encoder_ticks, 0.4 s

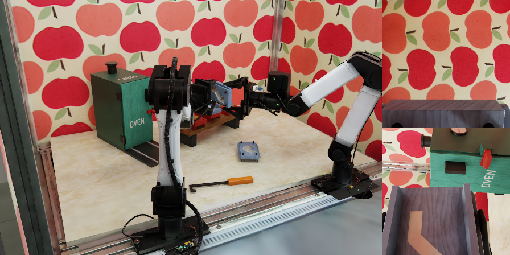R joints 37 74 31 43 -6 84, 316 -42 241, 73 68 -1, 6 -8 -99, 91. L joints -31 96 47 55 33 -92, 357 -14 251, 44 -89 9, -5 7 100, 78. Camera -699 577 632, 83 -40 -40, -43 -90 0
2468,2892,2400,2536,1978,3003,91,1701,3146,2586,2679,2424,1002,78

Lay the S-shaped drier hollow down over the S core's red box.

2479,2906,2421,2543,1951,3003,92,1699,3147,2586,2684,2434,1005,67
